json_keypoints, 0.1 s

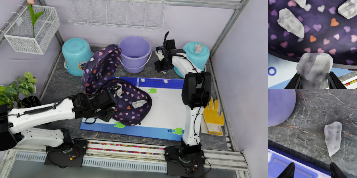R 505 -172 91, 39 19 -90, 42 -91 -1, 57. L 158 107 122, 37 -18 -91, -38 -92 3, 43. Camera -154 -32 865, 53 2 -85, 7 -100 2
{"right": {"points": [458.3, -195.5, 199.6, 488.7, -137.6, 91.8, 521.1, -207.4, 91.0]}, "left": {"points": [113.7, 129.3, 231.6, 146.4, 77.9, 123.5, 170.4, 136.5, 121.5]}}

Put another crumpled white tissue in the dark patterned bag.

{"right": {"points": [474.6, -206.5, 199.5, 503.6, -146.5, 92.4, 538.0, -216.3, 90.9]}, "left": {"points": [126.4, 91.8, 244.4, 154.4, 39.0, 136.3, 176.9, 93.5, 131.6]}}
